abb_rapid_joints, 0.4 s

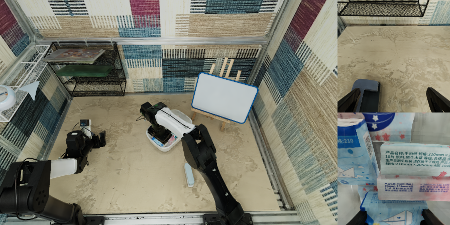R joints 38 136 121 -73 5 78, 380 -27 50, 6 -6 -100, -65 -76 1, 62. L joints 1 87 26 36 1 1, 399 310 92, 89 0 -45, -1 -100 -1, 93. Camera -107 -63 886, 62 -1 -78, -2 -100 -1
T_ROB_R: MoveAbsJ [38.2,136.3,120.7,-72.8,5.2,78.1], vmax, fine, tool0;
T_ROB_R: g_MoveTo 62.4;
T_ROB_L: MoveAbsJ [1.3,87.5,26.2,36.1,1.5,1.4], vmax, fine, tool0;
T_ROB_L: g_MoveTo 92.7;

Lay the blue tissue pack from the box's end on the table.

T_ROB_R: MoveAbsJ [39.6,129.1,128.8,-82.4,5.3,73.6], vmax, fine, tool0;
T_ROB_R: g_MoveTo 21.5;
